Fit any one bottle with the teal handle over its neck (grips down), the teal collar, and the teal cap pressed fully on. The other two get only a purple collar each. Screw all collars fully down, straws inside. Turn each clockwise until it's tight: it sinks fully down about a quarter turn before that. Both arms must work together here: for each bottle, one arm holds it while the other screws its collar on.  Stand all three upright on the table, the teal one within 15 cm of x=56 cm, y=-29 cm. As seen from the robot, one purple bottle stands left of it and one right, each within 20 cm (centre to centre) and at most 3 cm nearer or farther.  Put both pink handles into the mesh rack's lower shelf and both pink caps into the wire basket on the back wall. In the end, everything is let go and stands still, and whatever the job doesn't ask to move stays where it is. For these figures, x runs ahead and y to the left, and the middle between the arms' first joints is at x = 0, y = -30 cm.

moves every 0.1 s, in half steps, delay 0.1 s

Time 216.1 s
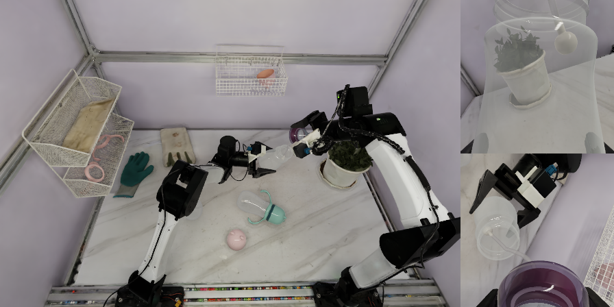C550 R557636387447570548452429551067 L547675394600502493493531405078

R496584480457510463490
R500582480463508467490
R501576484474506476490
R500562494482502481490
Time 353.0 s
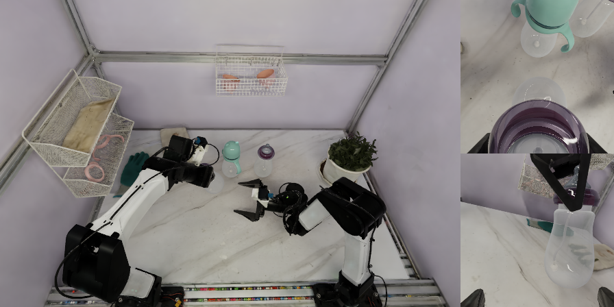C550 R511686359401501516515471594092 L483670375540578548588482456067

L476518532485524519490
L473520536483526519490
L466520557484526521490
L473520540485520515490
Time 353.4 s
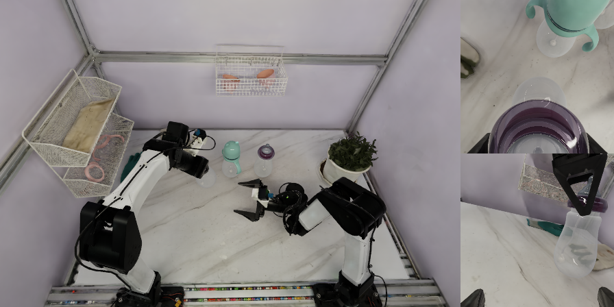C550 R511686359401501516515471594092 L477671385535584541585490449067

L481524536483522515490
L485526539483524517490
L485524561483524517490
L489534563483522517490
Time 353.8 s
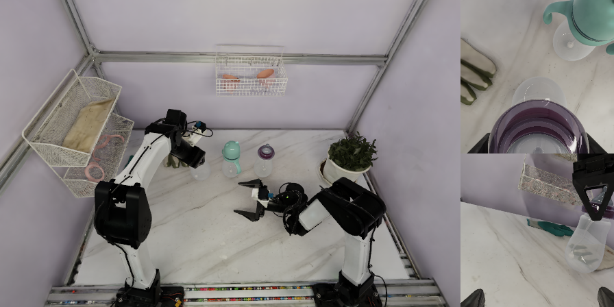C550 R511686359401501516515471594092 L474672396532588536581495441067

L494536551481520518490
L503534536481520516490
L503528512483514511490
L506536496485510507490
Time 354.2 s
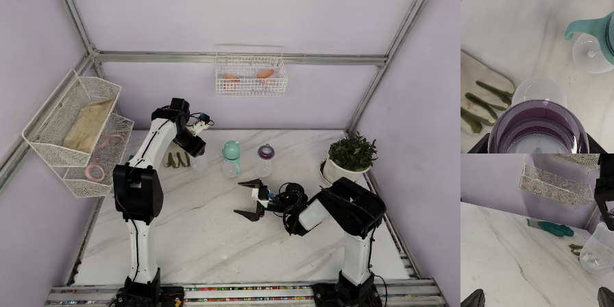C550 R511686359401501516515471594092 L473675408528590532575500434067

L507542485484508505490
L509546493486508505490
L509548493486506505490
L509548493486504503490
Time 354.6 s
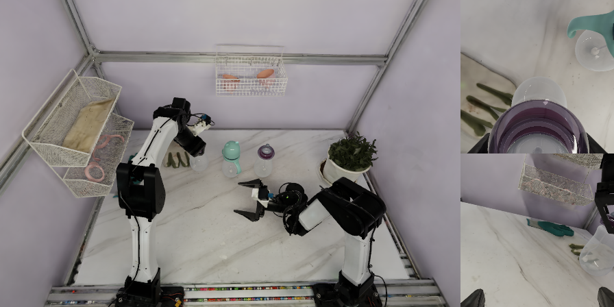C550 R511686359401501516515471594092 L472677409527592530573500432067

L509542493488504503490
L509542493490502501490
L511546491490502501490
L509548489488502501490
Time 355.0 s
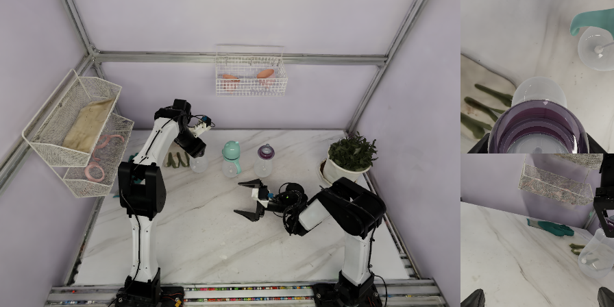C550 R511686359401501516515471595092 L472680409527592529573500432067

L511542491490502501490
L509532493492502501490
L509532491492502501490
L509526489490502501490
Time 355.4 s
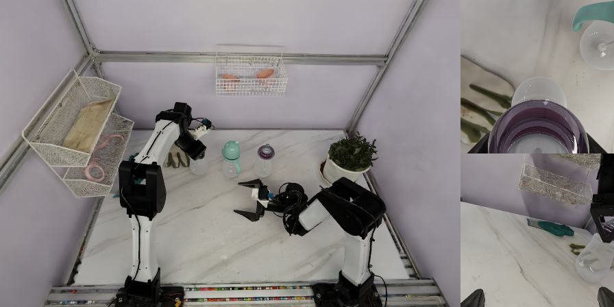C550 R511686359401501516515471595092 L472683409527592528573500432067

L511522489492502501490
L511522489492502501490
L509522489492502501490
L507520489492502501490
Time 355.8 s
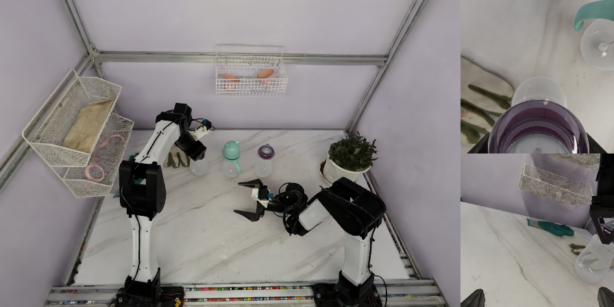C550 R511686359401501516515471595092 L472683409527592528573500432067

L507518491492502501490
L505516492492502501490
L504510494494500500490
L501510492494500500490
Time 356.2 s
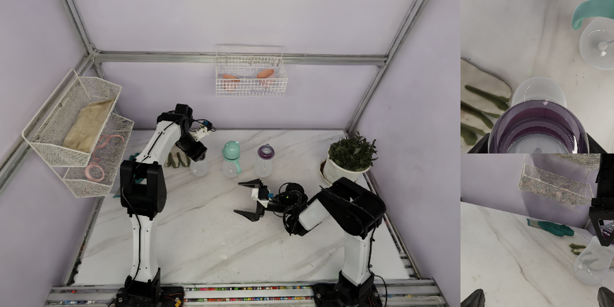C550 R511686359401501516515471595092 L473684409527593527573499431067

L502510494494500500490
L501510492494500500490
L501510492
L501510492
L501510492
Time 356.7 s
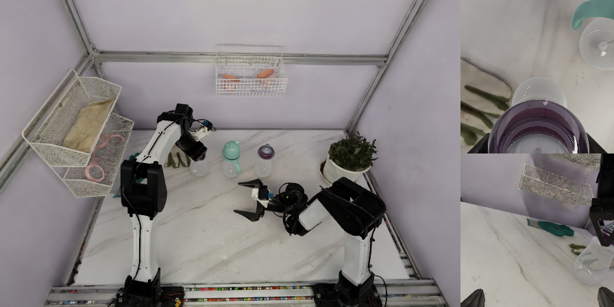C550 R511686359401501516515471595092 L473684409526593527573499431067

L501510492
L502508494
L502504494
L502498496
L502498496496500500523
L502498496498500500523
L500498494498500500520
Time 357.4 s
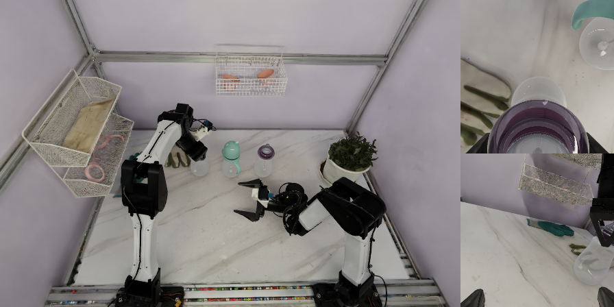C550 R511686359401501516515471595092 L473686408526594524572498431079

L498482506506500498500
L495472512512498497500
L495472516514498497500
L497472516514500497500
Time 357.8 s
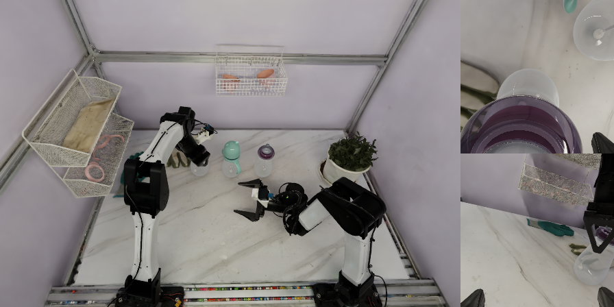C550 R511686359401501516515471595092 L474688406525595519572495431089

L499470514512500497500
L499470512512500497500
L499472508510500497500
L499474508508500499500
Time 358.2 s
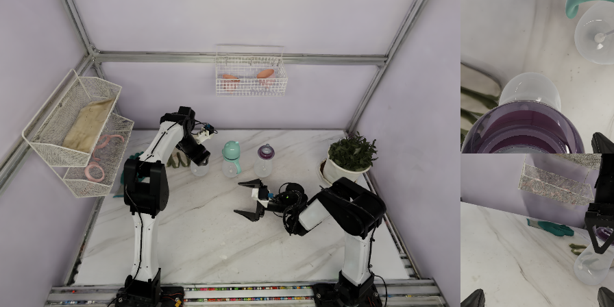C550 R511686359401501516515471595092 L474687407526594521572496431089

L496484504
L496498502
hold
hold
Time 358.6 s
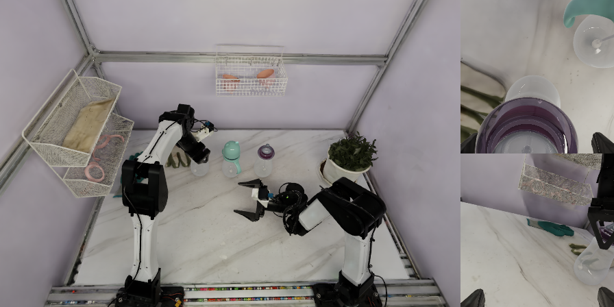C550 R511686359401501516515471595092 L474685408527593524572497430089

hold
hold
hold
L498506498
L498508496
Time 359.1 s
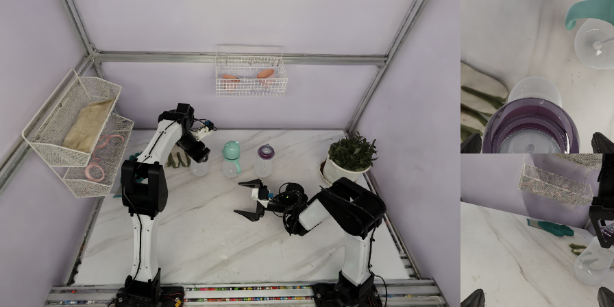C550 R511686359401501516515471595092 L474684409527593525572498430089

L500508496
L498506498
L498506498
L500506498
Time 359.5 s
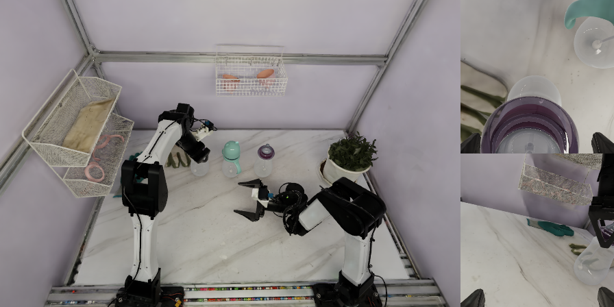C550 R511686359401501516515471594092 L474684408527593525572498430089

L500506500
L500506500
L500506500
L500506500
L500506500
L500506500
L500504500
L494494498
L490482499
L483460493
L477440488
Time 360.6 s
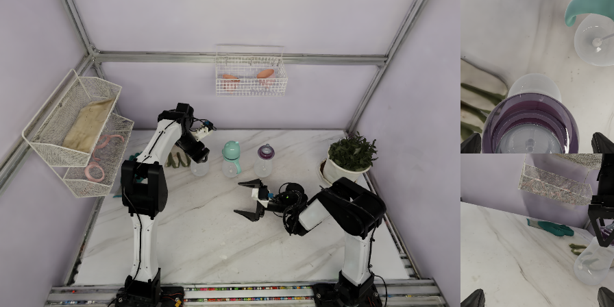C550 R511686359401501516515471594092 L473683408526593524572498431089

L476428474
L477422462
L479424437
L479420417
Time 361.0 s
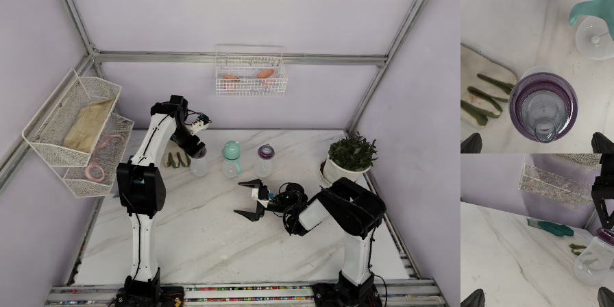C550 R511686359401501516515471594092 L469674407525594525573499431089

L483422409
L487426415
L490442431
L494462444
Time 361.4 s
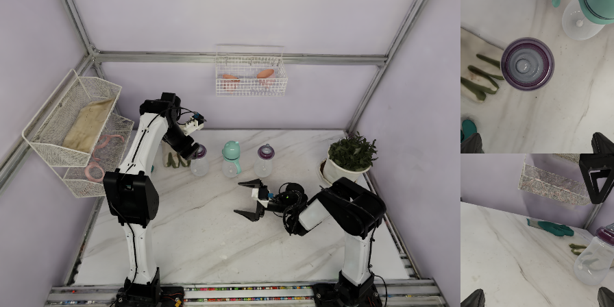C550 R511686359401501516515471594092 L466665396525594524572499431089

L497476460
L499478464
L499474466
L499470464
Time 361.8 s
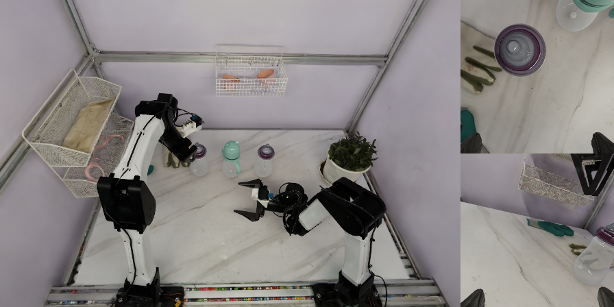C550 R511686359401501516515471594092 L465663391524594523572498431089

L499466466504500496500
L499468466504502496500
L499472466
L499474468
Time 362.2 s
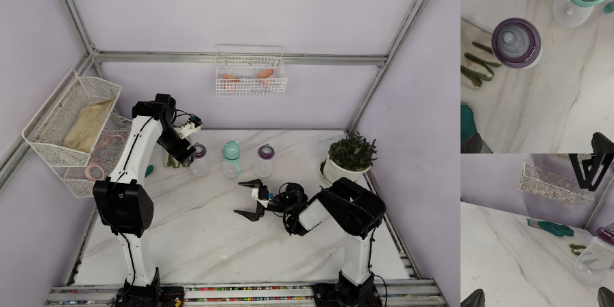C550 R511686359401501516515471594092 L464661388524594523572498431089

L502478474
L502480478
L503482482
L505482482
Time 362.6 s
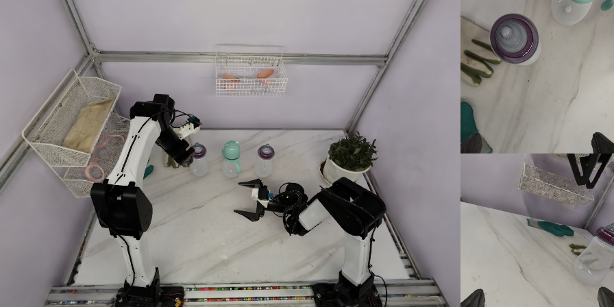C550 R511686359401501516515471594092 L464660387524594523572499431089

L505480484
L505480484
L503482486
L503490490
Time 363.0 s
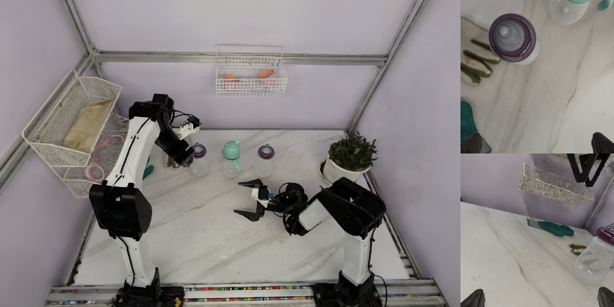C550 R511686359401501516515471594092 L464659386525594524572498431089

L502498496
L502504500
L500504502
L500504502
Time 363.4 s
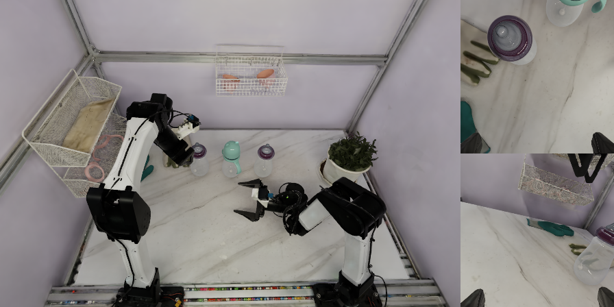C550 R511686359401501516515471594092 L464657385527593524572498430089

L500504502
L500504502
L500504502
L500504502
L500504502
L500504502
L500504502
L500504502
L500504502
L500504502
L500504502
L500504502
L500504502
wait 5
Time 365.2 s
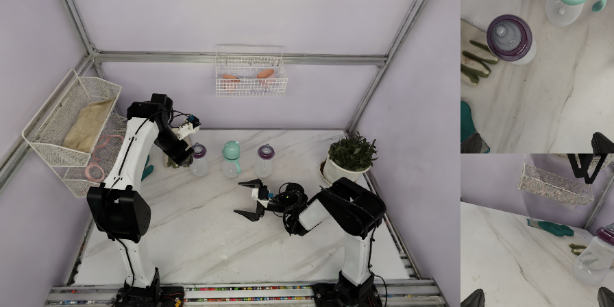C550 R511686359401501516515471594092 L464658385527593524572498430089

hold
hold
hold
hold
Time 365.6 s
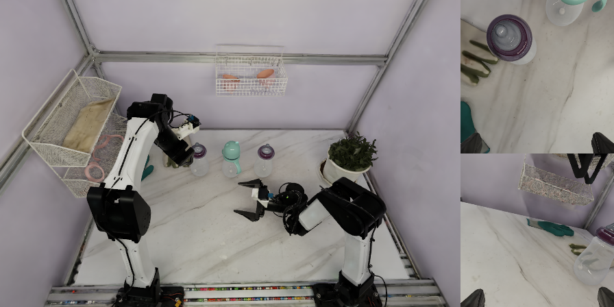C550 R511686359401501516515471594092 L464658385527593524572498430089

hold
hold
hold
hold
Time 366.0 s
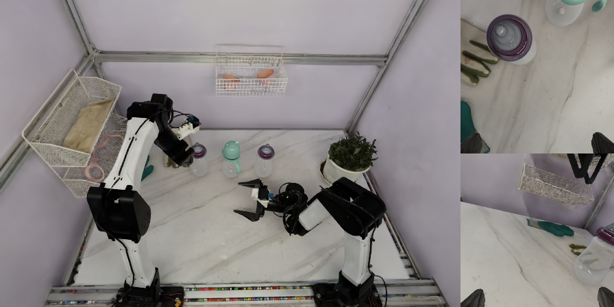C550 R511686359401501516515471594092 L464658385527593524572498430089

done
